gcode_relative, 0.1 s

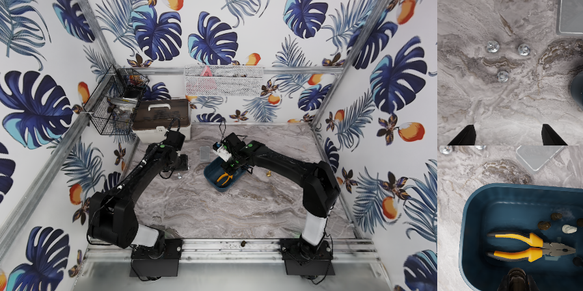R 322 16 144, 30 32 -90, 75 -66 2, 14. L 315 243 164, 38 5 -92, 10 -100 -1, 60. Camera -140 47 875, 63 1 -78, 0 -100 -1

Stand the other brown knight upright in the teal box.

T1 G91 G1 X7.6 Y15.8 Z-3.7 A0.2 B-0.2 C1.5 S0.0
T2 G91 G1 X-7.4 Y22.7 Z-0.1 A0.0 B-0.9 C-0.1 S60.1
